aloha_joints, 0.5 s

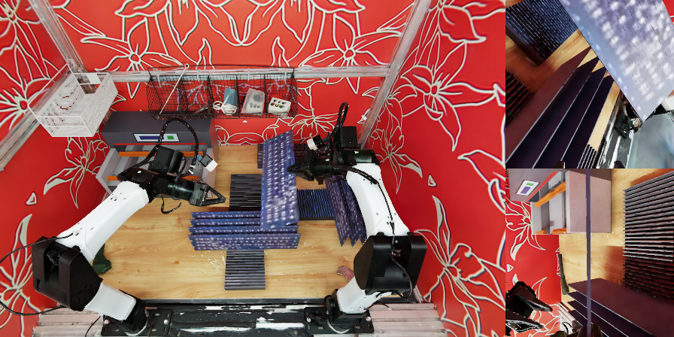R joints 0 91 88 -55 -51 26, 368 -177 279, 34 78 -52, -1 -55 -84, 2. L joints -21 89 77 -45 55 0, 284 47 250, 0 -88 -47, -63 -37 69, 27. Camera -125 -60 873, 64 1 -76, -1 -100 -2
[-0.366, 1.546, 1.341, -0.790, 0.960, 0.000, 0.29, -0.004, 1.592, 1.538, -0.968, -0.898, 0.460, 0.02]

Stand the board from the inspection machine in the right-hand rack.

[-0.553, 1.649, 1.579, -1.119, 0.677, 0.374, 0.30, -0.093, 1.801, 2.009, -1.520, -0.547, 0.079, 0.00]
